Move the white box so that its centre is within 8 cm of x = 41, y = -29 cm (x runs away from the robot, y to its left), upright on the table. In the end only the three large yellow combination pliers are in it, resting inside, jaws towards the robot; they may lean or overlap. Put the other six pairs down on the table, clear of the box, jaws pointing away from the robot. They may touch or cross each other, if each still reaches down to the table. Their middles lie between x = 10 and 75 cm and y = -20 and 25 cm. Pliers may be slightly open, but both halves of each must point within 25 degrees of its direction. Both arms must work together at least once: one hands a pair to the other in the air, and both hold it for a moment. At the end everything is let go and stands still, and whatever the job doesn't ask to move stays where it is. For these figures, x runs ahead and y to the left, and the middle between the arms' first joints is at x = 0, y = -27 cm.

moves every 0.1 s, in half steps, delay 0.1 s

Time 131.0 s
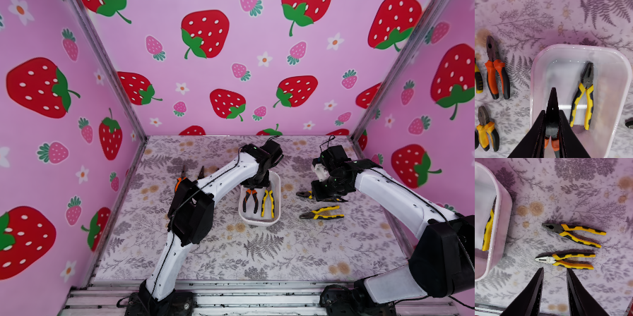C551 R575675340495597525599501517037 L513676354495596527600506497018

L498446487511492493490
L500466492506496494490
L498470493506498495490
L498470493506498495490
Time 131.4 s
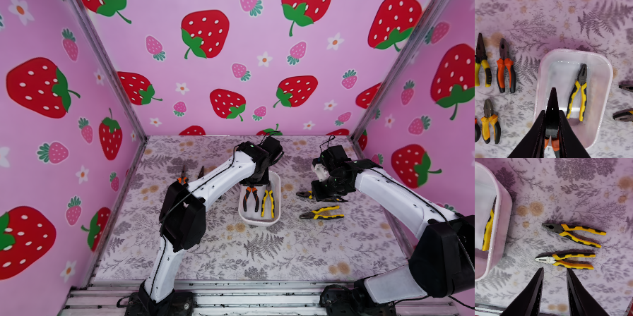C551 R575675340495597525599501517037 L512671352496595531600504501018

L499468496506498495490
L501466496506498494490
L501466496506500494490
L501466496506500494490
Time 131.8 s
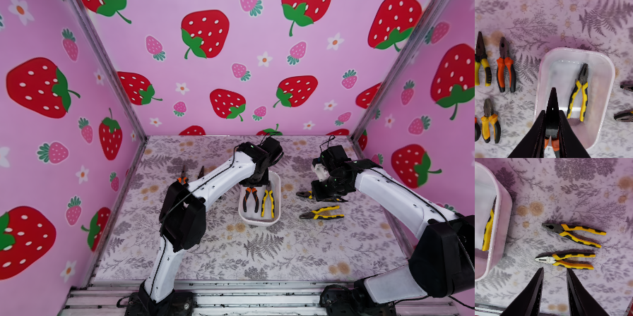C551 R575675340495597525599501517037 L512671352496595530600504501018

L501466496506500495490
L501466496506500494490
L501466496506500494490
L501466496506500494490
L501466496506500494490
L501466496506500494490
L501466496506500494490
L503466499508500494490
L504476499506500495490
L504488499
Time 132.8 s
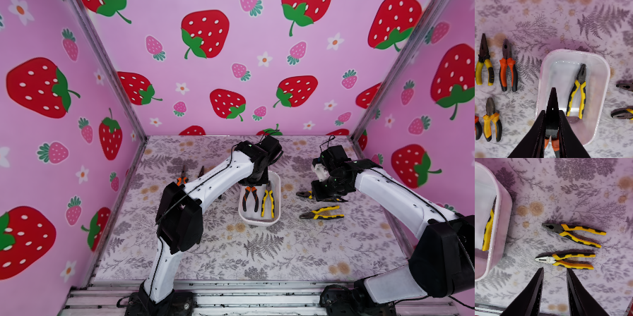C551 R575675340495597525599501517037 L511668351498595532600502501018

L504496501
L504496501
L504496501
L504496501
L504496501
L504496501
L487500494
L472502489
L433510473497500501490
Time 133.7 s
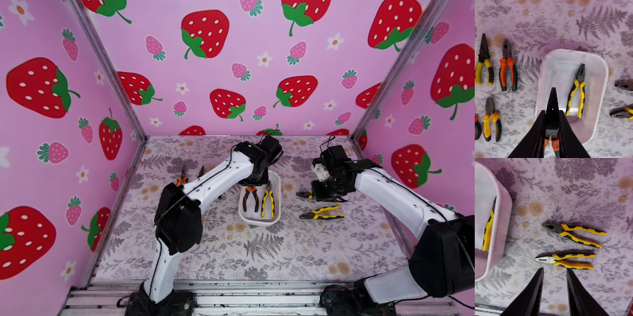C551 R575675340495597525599501517037 L511668350498595532600502501018

L406512467
R472500515497508497500 L392522464498500499490
R444500531494514494500 L391532466
R406500555488526490500 L413554475499506496490
